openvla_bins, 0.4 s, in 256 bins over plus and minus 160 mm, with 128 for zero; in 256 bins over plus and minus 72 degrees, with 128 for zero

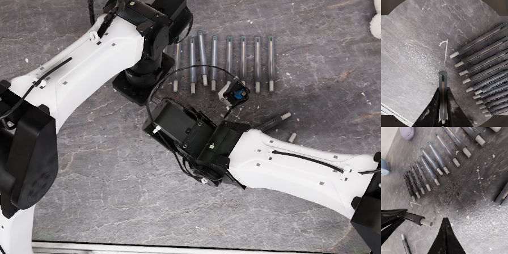R 6 -5 818, -9 -27 96, 74 62 25, 0. L -88 -69 830, -9 29 95, 56 -78 29, 13. Camera 838, 0 -33 -94

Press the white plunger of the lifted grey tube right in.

104 113 135 128 128 128 0 128 127 128 128 128 128 0
